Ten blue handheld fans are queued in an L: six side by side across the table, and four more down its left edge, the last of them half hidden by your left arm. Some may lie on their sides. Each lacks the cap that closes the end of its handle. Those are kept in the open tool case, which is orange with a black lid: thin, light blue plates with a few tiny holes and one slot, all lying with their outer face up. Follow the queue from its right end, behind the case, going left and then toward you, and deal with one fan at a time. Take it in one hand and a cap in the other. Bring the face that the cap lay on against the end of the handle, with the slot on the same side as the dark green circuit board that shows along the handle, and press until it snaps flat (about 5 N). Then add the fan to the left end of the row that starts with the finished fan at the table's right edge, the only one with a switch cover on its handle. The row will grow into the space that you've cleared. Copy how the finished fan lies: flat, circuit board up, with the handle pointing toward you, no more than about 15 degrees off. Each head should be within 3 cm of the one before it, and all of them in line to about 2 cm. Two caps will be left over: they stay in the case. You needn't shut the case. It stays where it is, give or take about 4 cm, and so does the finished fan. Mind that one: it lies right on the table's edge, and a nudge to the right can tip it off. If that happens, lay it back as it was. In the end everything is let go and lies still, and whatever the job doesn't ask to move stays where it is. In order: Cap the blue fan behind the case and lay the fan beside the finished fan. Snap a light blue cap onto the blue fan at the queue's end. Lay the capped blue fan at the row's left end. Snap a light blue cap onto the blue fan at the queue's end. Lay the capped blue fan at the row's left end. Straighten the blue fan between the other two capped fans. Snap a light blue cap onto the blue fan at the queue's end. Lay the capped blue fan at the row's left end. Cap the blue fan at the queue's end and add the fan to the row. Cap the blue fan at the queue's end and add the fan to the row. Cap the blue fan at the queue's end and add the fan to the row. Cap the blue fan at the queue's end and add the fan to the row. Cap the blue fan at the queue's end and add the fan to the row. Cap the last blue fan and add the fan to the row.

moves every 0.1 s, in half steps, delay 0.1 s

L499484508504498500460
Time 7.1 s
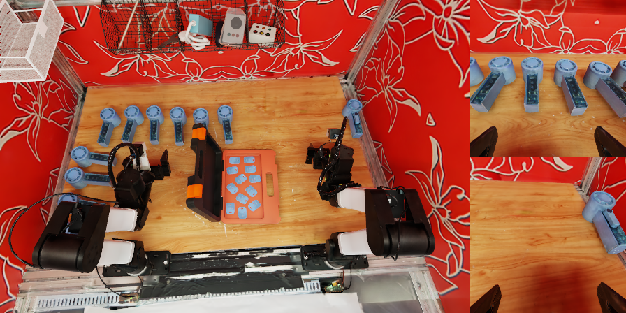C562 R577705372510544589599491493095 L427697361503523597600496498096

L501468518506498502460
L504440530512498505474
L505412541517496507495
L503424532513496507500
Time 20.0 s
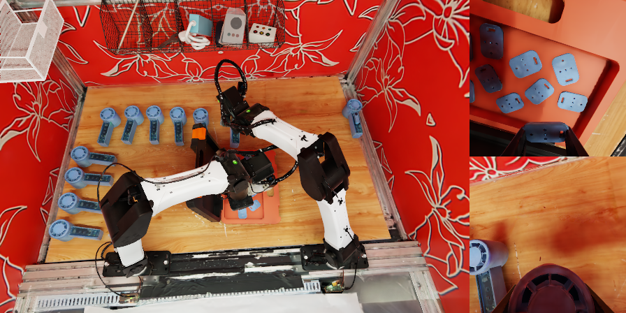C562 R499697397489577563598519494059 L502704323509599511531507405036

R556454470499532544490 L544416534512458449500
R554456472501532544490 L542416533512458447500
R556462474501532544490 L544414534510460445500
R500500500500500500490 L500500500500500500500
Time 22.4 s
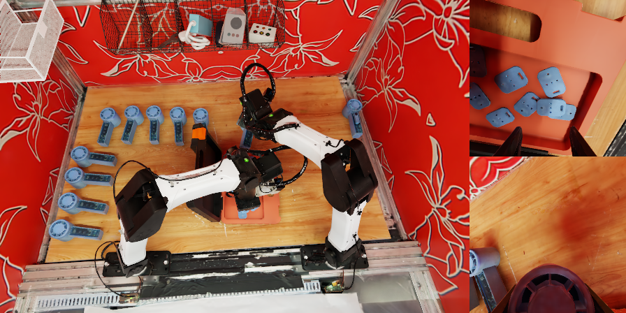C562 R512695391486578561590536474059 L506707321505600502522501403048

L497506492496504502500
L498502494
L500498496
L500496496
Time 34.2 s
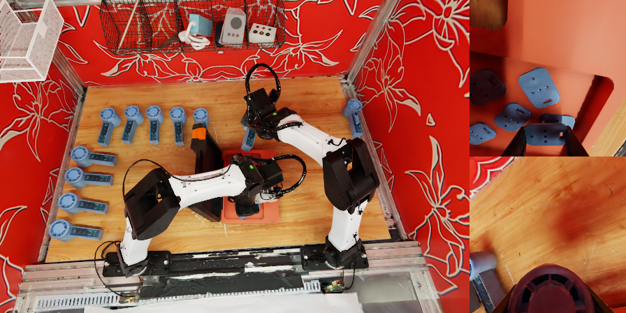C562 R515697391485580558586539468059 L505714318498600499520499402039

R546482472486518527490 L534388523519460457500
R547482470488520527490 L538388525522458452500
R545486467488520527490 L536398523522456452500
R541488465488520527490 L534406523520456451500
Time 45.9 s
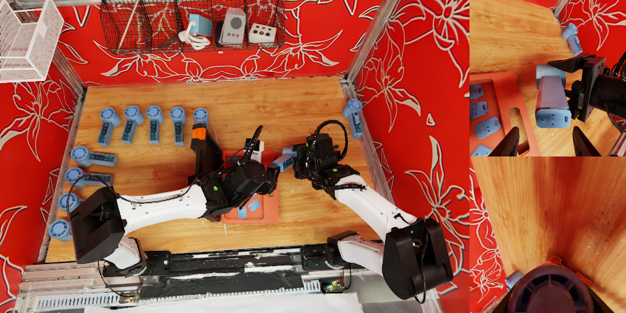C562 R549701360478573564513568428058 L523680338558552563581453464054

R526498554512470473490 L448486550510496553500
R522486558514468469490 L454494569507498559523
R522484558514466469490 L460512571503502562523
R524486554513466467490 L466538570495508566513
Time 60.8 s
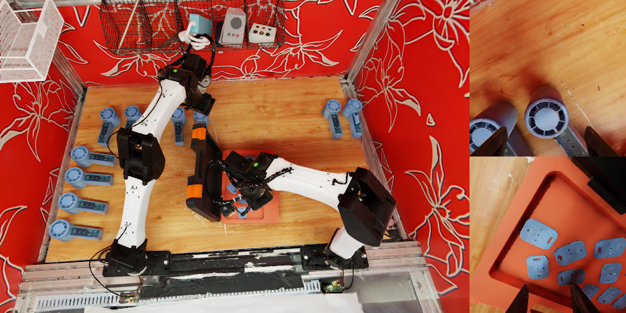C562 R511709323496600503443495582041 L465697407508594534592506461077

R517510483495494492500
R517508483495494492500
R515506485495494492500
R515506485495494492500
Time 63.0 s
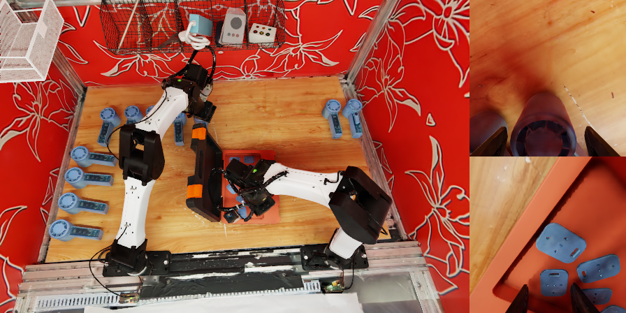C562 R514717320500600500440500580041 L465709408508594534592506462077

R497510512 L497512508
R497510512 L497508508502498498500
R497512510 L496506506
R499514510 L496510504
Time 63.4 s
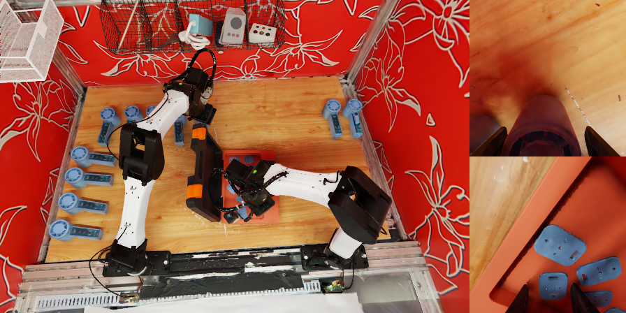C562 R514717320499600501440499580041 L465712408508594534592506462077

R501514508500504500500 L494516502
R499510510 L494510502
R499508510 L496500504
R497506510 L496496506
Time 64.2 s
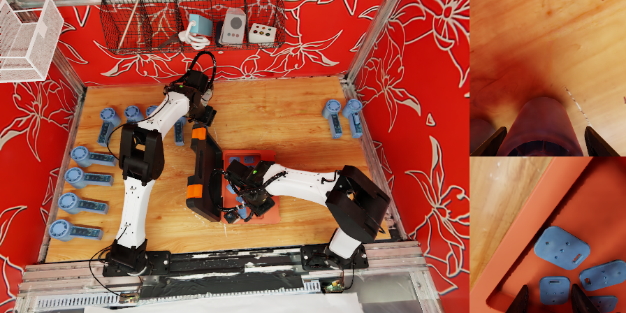C562 R514719320500600500441500581041 L465714408508594534592506462077

R497504508 L496496502
R497504508
R497504508
R500504506
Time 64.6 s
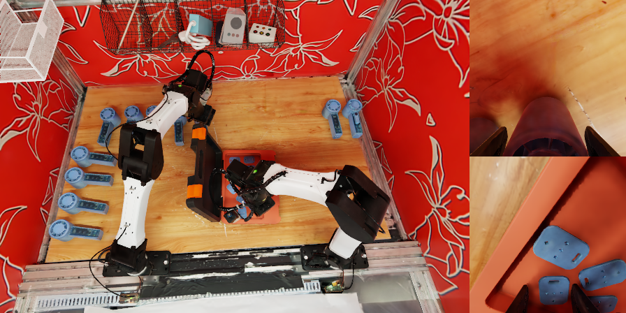C562 R514719321499600500441500581041 L465713408508593535592506462077

R500504504
R500504504
R500504504
R500504504
R500504504
R500502504
R500504504
R500504504
R500504504
R500504504500500498480 L502502500498500500460
R500504504500500498480 L502500500498500500460
R500504502500500498488 L500500500498500502460
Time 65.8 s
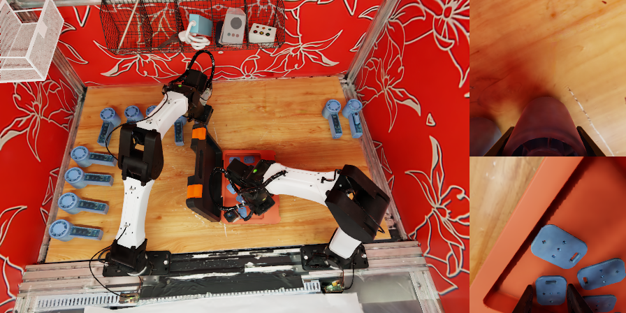C562 R514719321499600500442500581030 L465713408509593535593505463059

R500504500502500500494 L498504500498502502460
R500504500502500500494 L500502502500502502460
R500504500502500500494 L500502504500502502460
R502472500502502498504 L500468498
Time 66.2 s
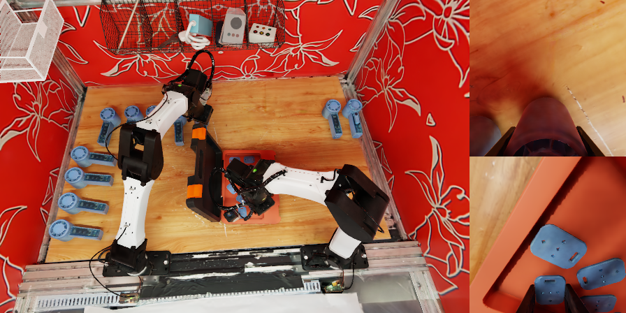C562 R514719321499600499442500581027 L465713408509594534593505463058

R504440500 L502434494498500502490
R499418510511512509500 L503420490
R499404516517520519500 L501422484494500504490
R505406516522528526500 L505452482492498499490
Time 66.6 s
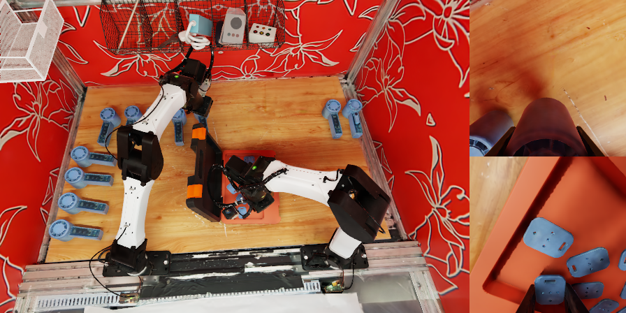C562 R513714323499600503444497583027 L465700410510592538593505463058

R509412519526532530500 L513478485490496495490
R513426515526534530500 L533510493491494489490
R517436515526536530500 L554524502493492481490
R515438519525536534500 L572536504494492475490
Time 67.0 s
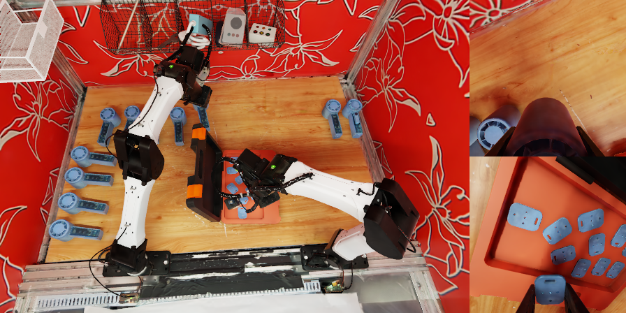C562 R515703326487598516458480589027 L467690410512591541594503465058

R510436523527536536500 L582538504494492471490
R510438525527536538500 L584534505496492470490
R510438525527536540500 L584532505499492468490
R512442525527536542500 L582534500497492468490
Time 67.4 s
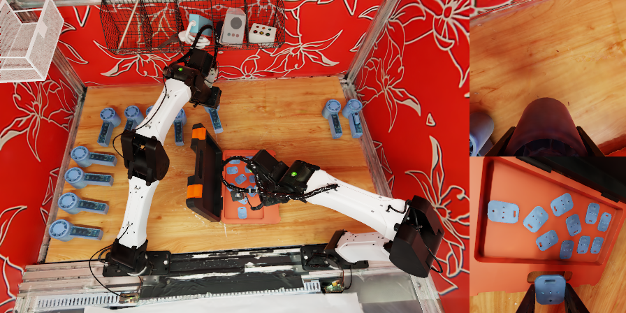C562 R518697329477592530478465591027 L477692410521589540595492468058

R512440527527536542500 L583536494494492469490
R510440527527536544500 L583522488495492467490
R510440529527536544500 L583518486495494467490
R512442529526536546500 L580516478493494467490
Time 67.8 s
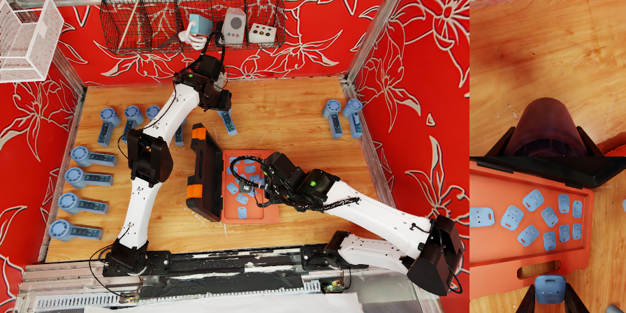C562 R521692332469584545501453588027 L487697408530587538594479472058

R512440531528536546500 L576504476493494467490
R512440531528536548500 L575494470493496467490
R512438531528536550500 L575480466493496467490
R513438533528536550500 L573470462493496467490
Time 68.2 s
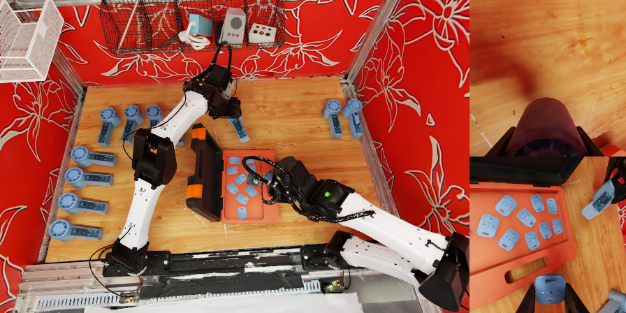C562 R525688335465573558524447581027 L497703403539586532592467477058

R515436533528536552500 L571466459493496467490
R515436535530534553500 L568468455488498469490
R515436535530534553500 L566470453486498471490
R513436537532532553500 L562472449484498471490
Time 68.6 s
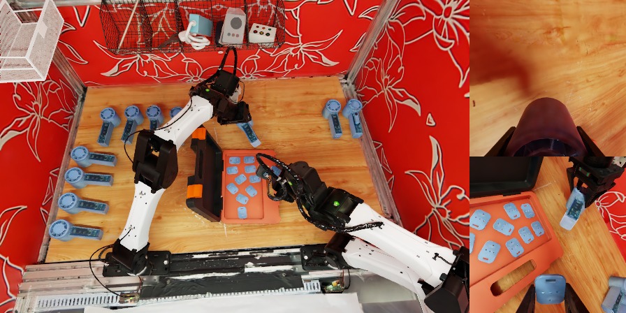C562 R528685339464560571547446570027 L506702396548584527588456482058

R511434537530530553500 L557474444482498473490
R506436529527522544500 L541472457488500477490
R501442532525516538500 L539468463490500479490
R497450534523512534500 L533468468491502481490
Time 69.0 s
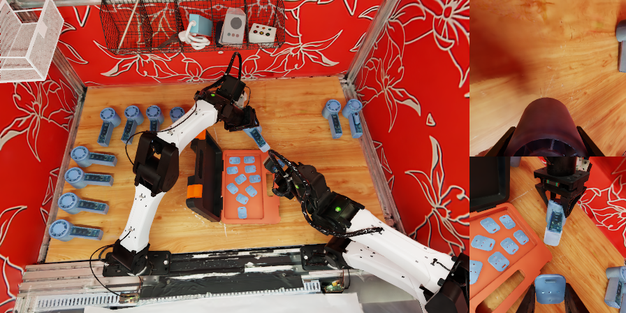C562 R531683343465549580564450558027 L512702389554581521584447487058

R497460532522510530500 L529470468491502485490
R492468525518506523500 L526472472495502488490
R488468519515502519500 L522476476497502490490
R489470517511502515500 L516476479497502490490
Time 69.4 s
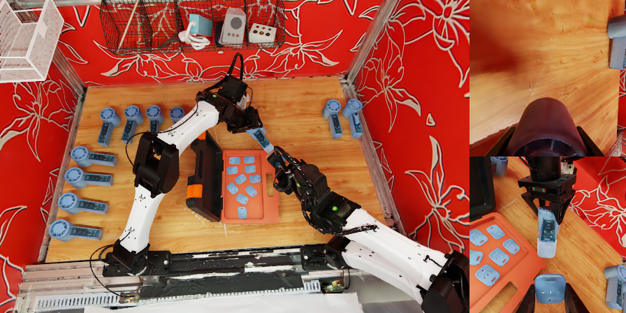C562 R532684348467543584570452552027 L515700386557580518582443490058

R491470515511500513500 L513476483499504490490
R489474513509500513500 L513478485499504492490
R491474513509500511500 L513478483499504492490
R489472509509498511500 L513480485499502492490
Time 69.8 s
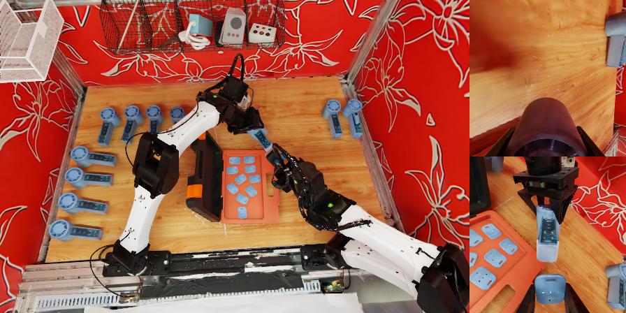C562 R532686350469544584571452551027 L516699385559579517581442491058

R489468507509498513500 L511480485499502492490
R490462503511498513500 L511480487500502494490
R490462503511498513500 L511480487500504494490
R490462503511498513500 L509480487500504494490
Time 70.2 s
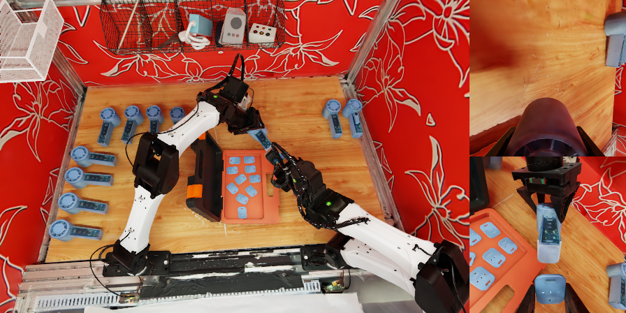C562 R532687350469545584571452552027 L516699385559579516581442491058

R490462503511498513500 L509480489500504494490
R490464501511498511500 L509482489500502494490
R492470501509498509500 L507488492
R496480500506498506500 L504496496
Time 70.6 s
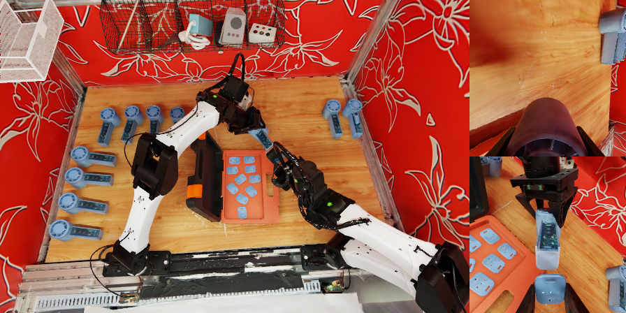C562 R531684351468541585573453550027 L517697383561578516580440490058

R496492500
L500504504
L500504504
L498506504
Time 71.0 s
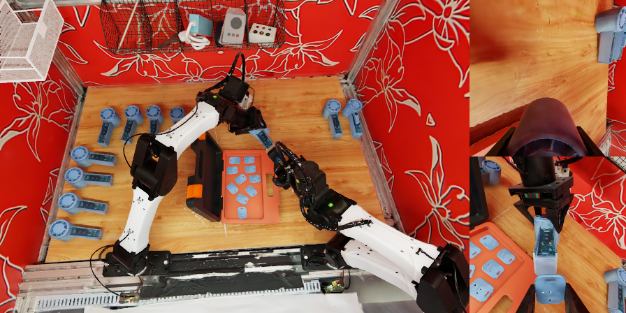C562 R531682351467538586574453549027 L518696383562577516579439490058

L498506502
L498506502
L498506500
L498504502
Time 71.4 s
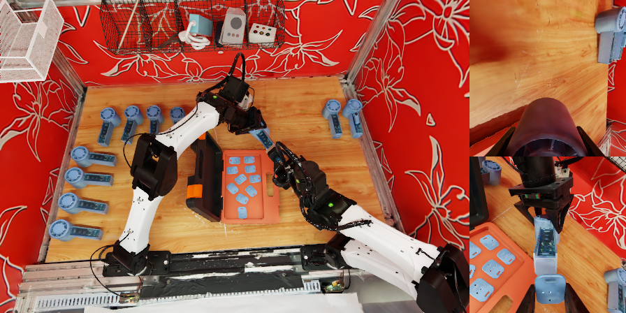C562 R531682351466538586574454549027 L518696383562577516579439490058

hold
R496506502500502498500
R492508505500506500500
R489512507502506500500
R493506508504508502500
R499500512506508502500
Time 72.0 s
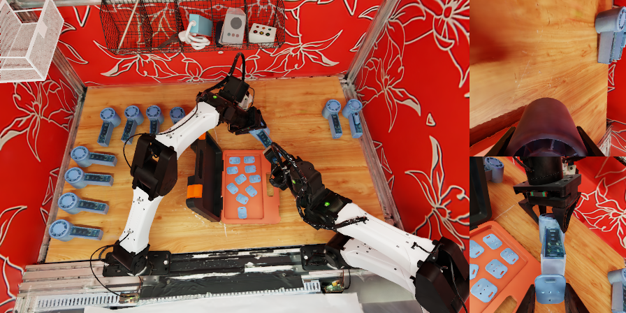C562 R529684351467539586573454550027 L518696383562577516579439490058

R501502514504506502500
R503506512
R503504508
R504502504
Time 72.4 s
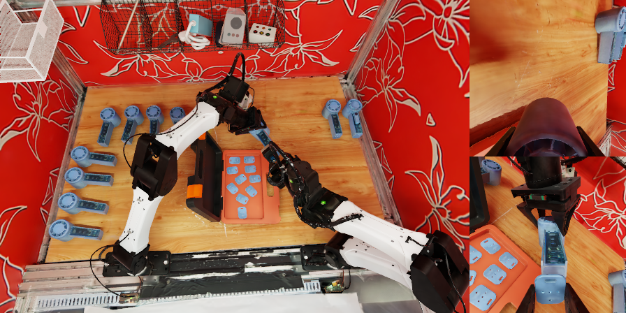C562 R528684353467538587574454548027 L518696383562577516579439490058

R506502504
R506502504
R506504502
R506504502
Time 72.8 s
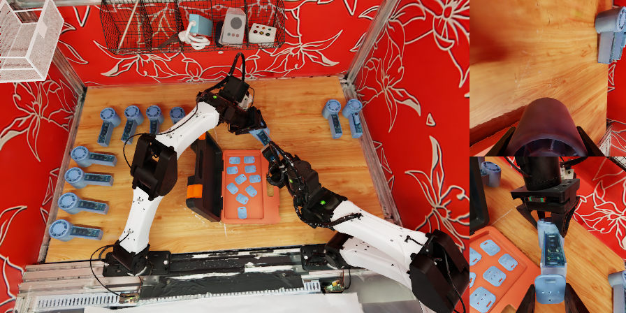C562 R528684353467537587575454548027 L518696383562577516579439490058

R506504502
R506504500
R504504500
R504504498
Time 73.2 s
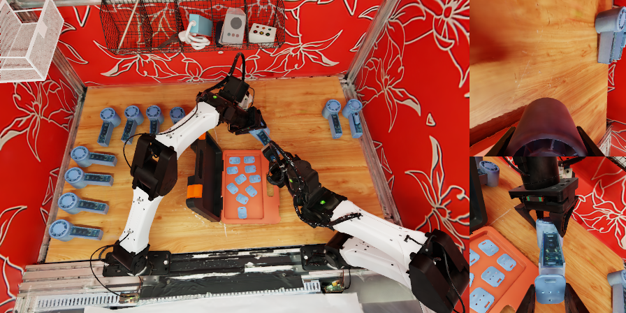C562 R528684353468537587575454547027 L518696383562577516579439490058

R502504498
R502504498
hold
hold
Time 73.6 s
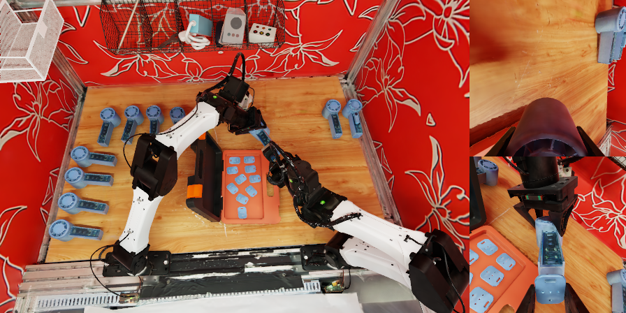C562 R528684353468537587575454547027 L518696383562577516579439490058

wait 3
R500500504498502498500
R499502510
R497506516496502496500
R492504519496502496500
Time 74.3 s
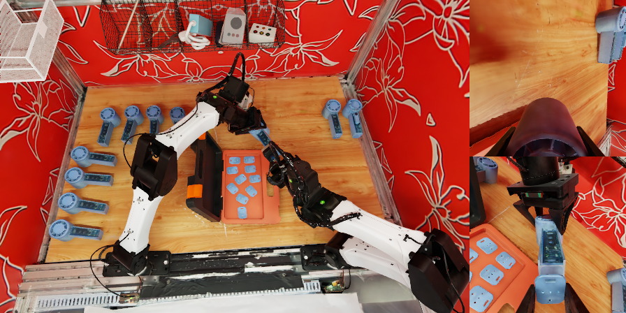C562 R529685353469538587575453547027 L518696383562577516579439490058

R486498527500500500500
R483492537506498504500
R485494543506500504500 L502496498
R482490545506500504500 L502496496
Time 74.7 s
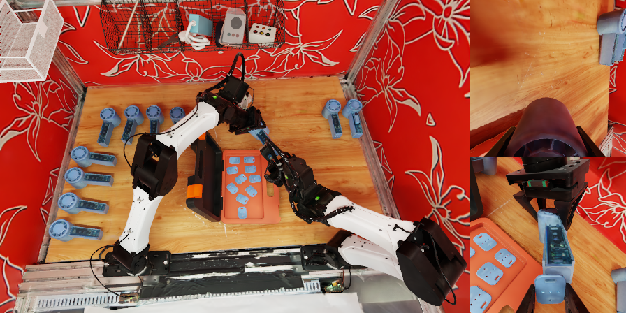C562 R528690356470542586574454549027 L517697384561577517579440490058

R484486545506502502500 L503498492
R484488547 L507498485496504498490
R484492549508500501500 L514498477494508498490
R486494549510498503500 L520498470492510495490
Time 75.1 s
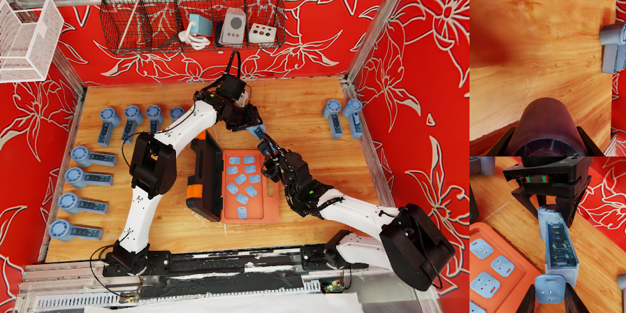C562 R526691361470542586575455549027 L514697388559578522581441492058

R489490539508498503500 L527496462490512495490
R492484529508498503500 L532492454490514493490
R494478524508500501500 L536488447489516491490
R494478522508500501500 L536488447489516491490
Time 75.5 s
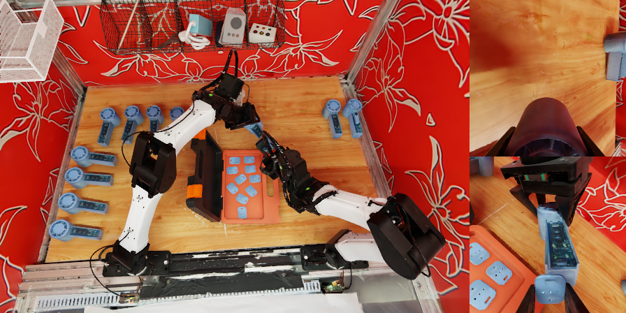C562 R525693363468541585574455549027 L513698391557578525582443493058

R494478522508500501500 L536488445489516491490
R494478522508500503500 L536488445487516491490
R497474512508500503500 L536488445487516491490
R500470502508502503500 L536490445487516493490
R505466492508502503500 L536488445487516493490
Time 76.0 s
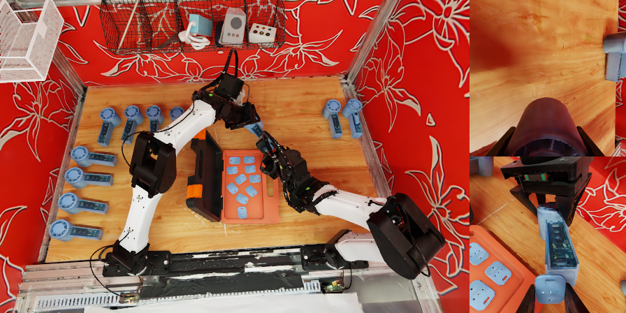C562 R525693364468541586574455549027 L513698391557578525582443492058

R507462485508502503500 L534490445487516493490
R505466490508502503500 L530492450489514493490
R502466494508502503500 L519494461490512495490
R500466496510502503500 L512494469492510495490
